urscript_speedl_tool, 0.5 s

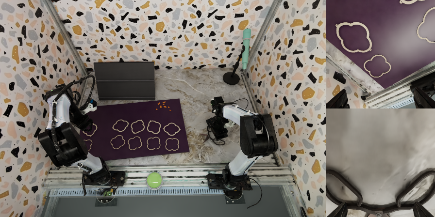R 270 900 445, 0 100 -1, 32 -1 -95, 81. L -416 769 427, 1 100 -2, 85 -2 -53, 80. Camera 928, -2 82 57, 100 2 0

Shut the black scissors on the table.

speedl(in_tool([-0.001, 0.000, 0.023, 0.01, -0.01, 0.10]), a=5) # right
rq_move(30) # right
speedl(in_tool([0.001, -0.001, 0.000, 0.00, 0.00, -0.01]), a=5) # left
rq_move(34) # left
